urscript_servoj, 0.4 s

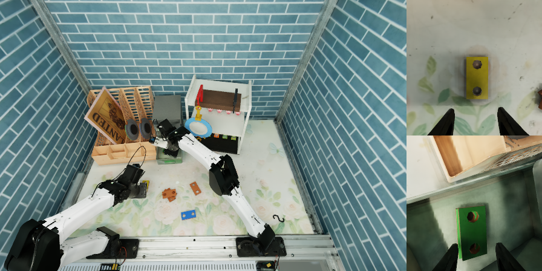R joints 44 144 140 -59 4 -37, 436 98 99, 37 27 -89, 92 -22 31, 45. L joints -24 66 33 -34 -10 -22, 234 231 54, 42 0 -91, 0 -100 0, 51. Camera -128 -60 894, 64 -1 -77, -1 -100 1
servoj([0.7650, 2.5161, 2.4495, -1.0294, 0.0705, -0.6427]) # right
rq_move(130) # right
servoj([-0.4151, 1.1520, 0.5704, -0.5895, -0.1725, -0.3894]) # left
rq_move(114) # left

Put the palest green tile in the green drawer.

servoj([0.8239, 2.1117, 1.9463, -0.9855, 0.1164, -0.2384]) # right
rq_move(109) # right
